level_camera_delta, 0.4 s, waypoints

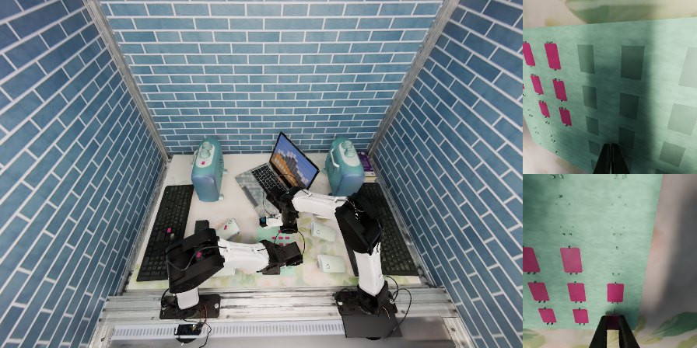R 111 863 409, 2 100 -1, -2 1 100, 11. L 38 869 297, 3 90 43, 1 43 -90, 0. Camera 884, 0 77 64, 100 0 0

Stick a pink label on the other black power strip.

R517433507503517501489 L495521487490501502500
